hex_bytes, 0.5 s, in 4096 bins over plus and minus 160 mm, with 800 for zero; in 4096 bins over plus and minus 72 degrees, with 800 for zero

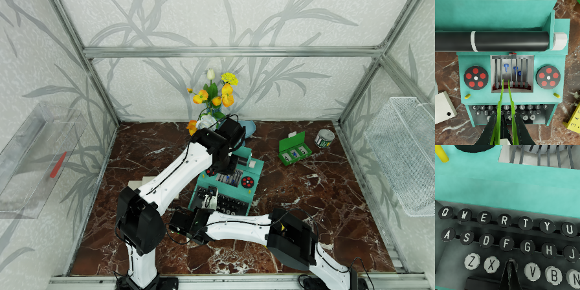R -22 836 339, 17 68 71, 97 0 -23, 0. L 20 685 428, 13 94 31, 93 -2 -36, 20. Camera 873, 0 79 61, 100 0 0

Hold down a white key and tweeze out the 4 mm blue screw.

800800800800800800FFF7EB7FE8958077FB804CEA
